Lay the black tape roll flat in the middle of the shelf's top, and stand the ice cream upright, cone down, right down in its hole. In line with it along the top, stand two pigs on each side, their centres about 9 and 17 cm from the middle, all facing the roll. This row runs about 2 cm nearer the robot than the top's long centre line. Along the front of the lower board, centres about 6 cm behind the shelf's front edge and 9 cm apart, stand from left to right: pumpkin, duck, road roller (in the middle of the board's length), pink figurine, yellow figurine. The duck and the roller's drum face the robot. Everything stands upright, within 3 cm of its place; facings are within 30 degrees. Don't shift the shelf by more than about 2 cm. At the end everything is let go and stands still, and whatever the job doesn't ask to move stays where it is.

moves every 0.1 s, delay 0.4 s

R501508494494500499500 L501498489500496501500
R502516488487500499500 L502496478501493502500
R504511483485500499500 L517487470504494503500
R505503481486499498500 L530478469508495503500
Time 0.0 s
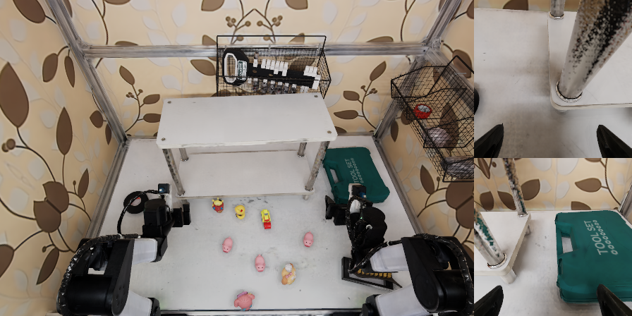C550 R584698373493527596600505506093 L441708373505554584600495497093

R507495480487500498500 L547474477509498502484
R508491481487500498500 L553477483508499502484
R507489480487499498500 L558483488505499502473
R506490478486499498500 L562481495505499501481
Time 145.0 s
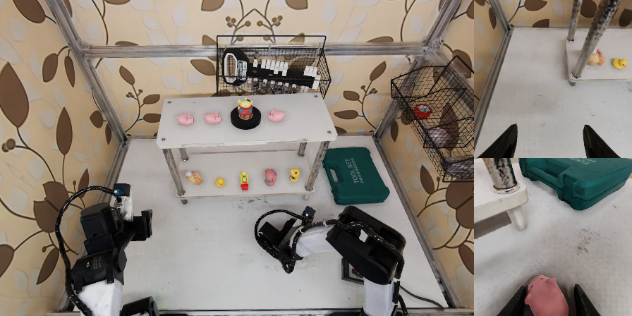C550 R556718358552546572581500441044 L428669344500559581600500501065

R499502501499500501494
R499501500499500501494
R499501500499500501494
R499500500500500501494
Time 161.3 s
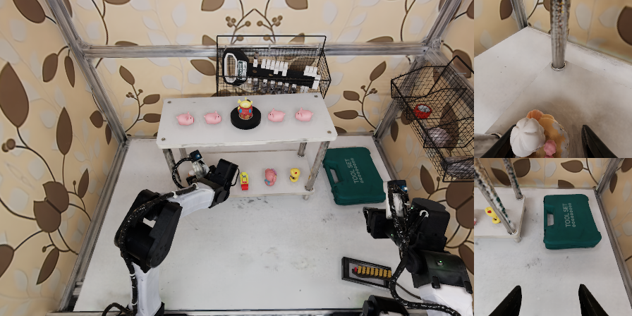C550 R593668344499557582600500501056 L459696395449549571582502557062

L497499498
L499496499
L499495499
L499495500
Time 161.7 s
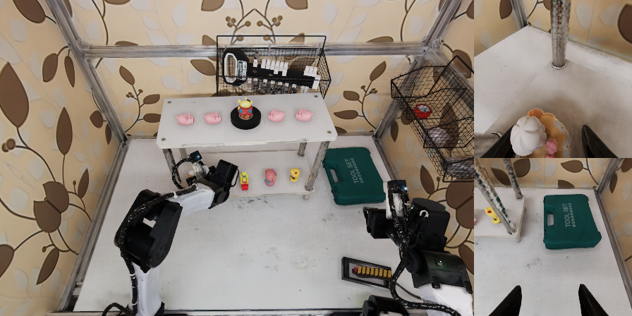C550 R593668344499557582600500501056 L459697395449550571582503557062

L499496500
L499497500
hold
hold
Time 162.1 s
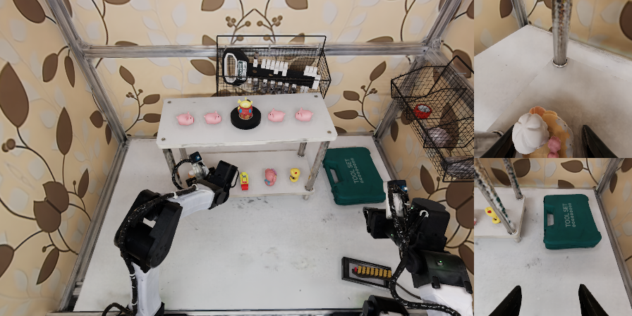C550 R593668344499557582600500501056 L459697395449550570582503557062

hold
hold
L500486500503500498500
L500473500506500496500
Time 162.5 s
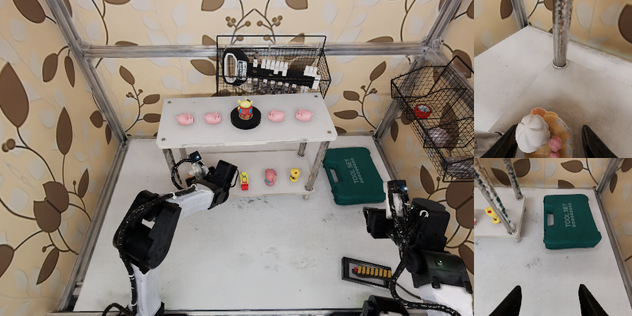C550 R593668344499557582600500501056 L459696395450550571582502557062

L510463492512501496500
L521462484516503496500
L536483469515505500500
L549501459515507502500
L553517453512508505500
L552523452511508505500
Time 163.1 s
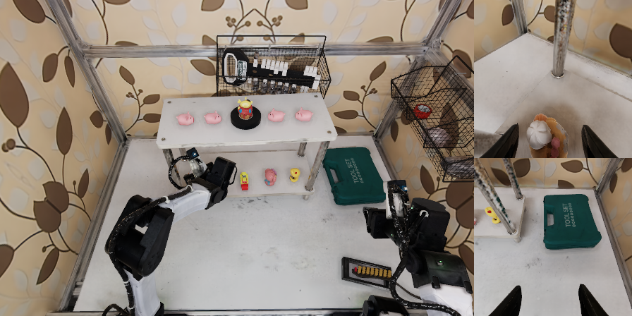C550 R593668344499557582600500501056 L460687393453545576583493555062

L550523453510508505500
L550528453509508505500
L549534450507510507500
L548536449506511508500
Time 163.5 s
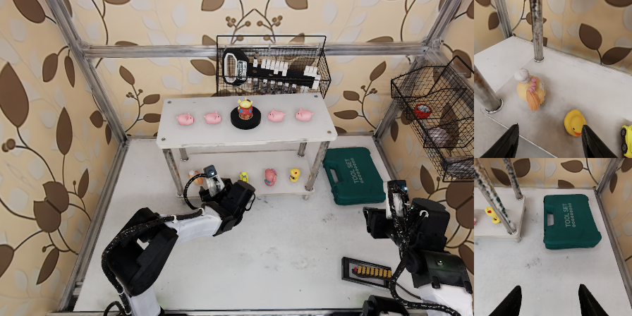C550 R593668344499557582600500501056 L479690377464536586591493541062

L550535446500518511500
L552534444496523513500
L525517453490525514500
L498505463485525514500
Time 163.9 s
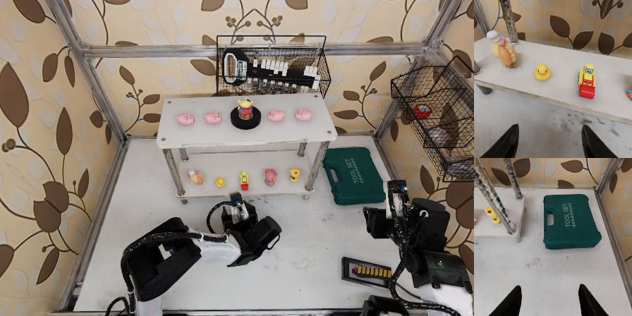C550 R593668344499557582600500501056 L496698363476530592596496527062

L469491481482520513500
L462476493482517509500
L456477501481515509500
L451486500479516512500
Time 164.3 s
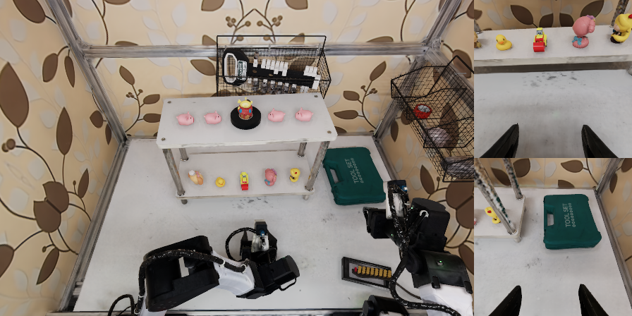C550 R593668344499557582600500501056 L510706345497533594600508501062

L445491499479516512500
L443492498479516511500
L440490498483513508500
L441489497485511505500
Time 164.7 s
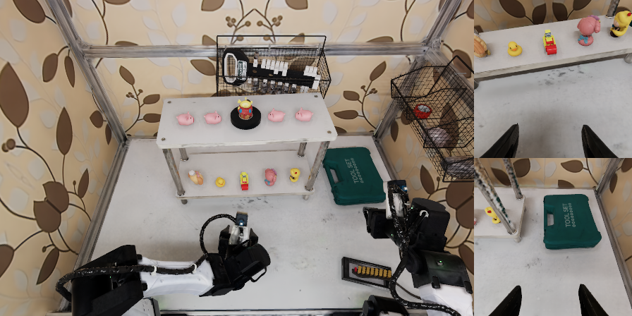C550 R593668344499557582600500501056 L496694344509547588599508486062

L445490495488509503500
L449488494490507501500
L455484494493506499500
L458478494496504497500
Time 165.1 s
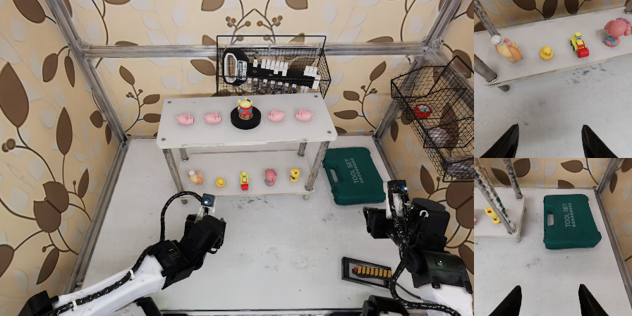C550 R593668344499557582600500501056 L474684347512557581598506480062

L462478494499502497500
L464479494501500497500
L470481494502499497500
L473481495502499497500
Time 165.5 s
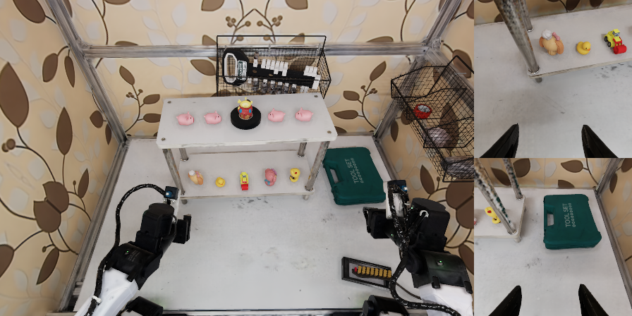C550 R593668344499557582600500501056 L451679347509562578599504486062

L478482497503498497500
L479482499503497498500
L491486501503500499500
L499488502502502499500
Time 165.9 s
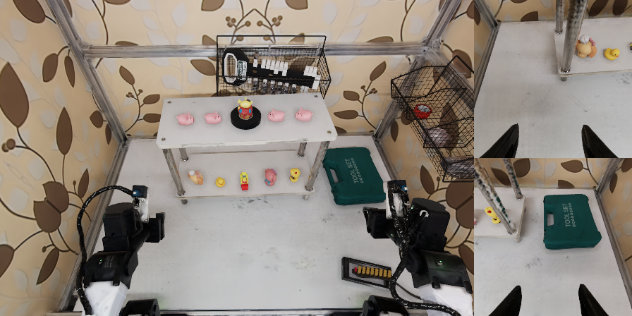C550 R593668344499557582600500501056 L434674345502561579600502496062

L505489503502504499500
L505490504502503499500
L504489504502503499500
L504489505502503499500
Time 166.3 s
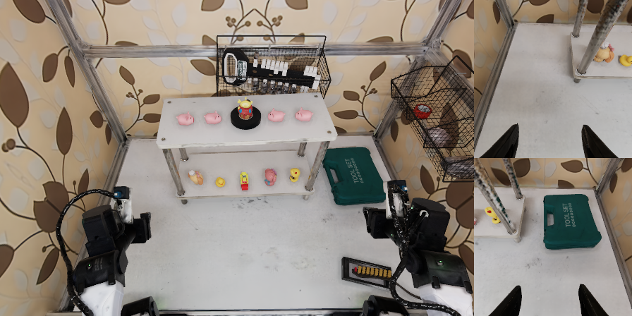C550 R593668344499557582600500501056 L426672343497560580600501504062

L503491504502502499500
L502495503
L501500502
hold
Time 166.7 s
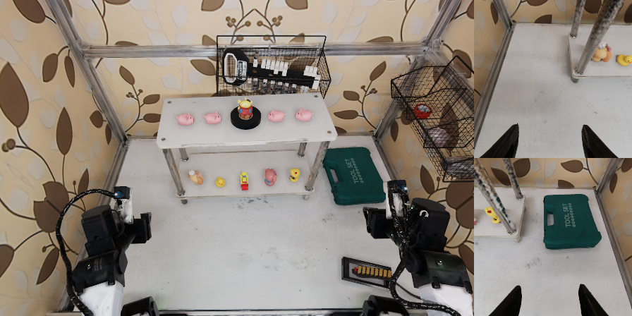C550 R593668344499557582600500501056 L427670343498559581600501502062

hold
hold
hold
hold
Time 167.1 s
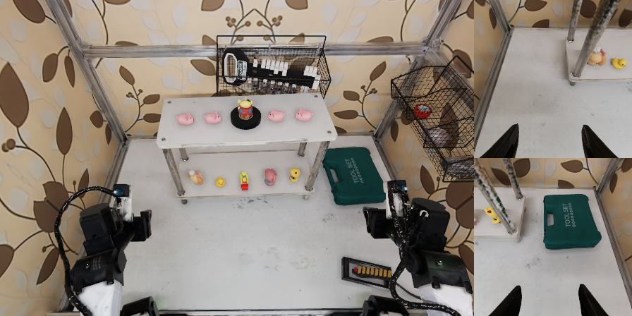C550 R593668344499557582600500501056 L428669343500559581600500501062

hold
hold
hold
hold
